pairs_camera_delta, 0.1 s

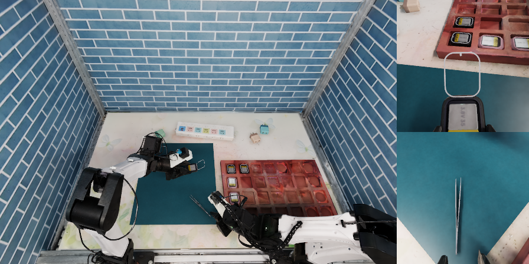R 66 298 796, -54 -1 84, 70 -55 45, 26. L -45 150 884, 83 21 52, 18 79 -59, 36. Camera 881, 2 -64 -77

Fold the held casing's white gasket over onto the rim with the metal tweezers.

R: position x=+0 y=+2 z=-3 rotation rx=-0.6 ry=+0.1 rz=+0.1 | L: position x=-2 y=+13 z=-14 rotation rx=-2.3 ry=+4.9 rz=+4.5 grip=-7
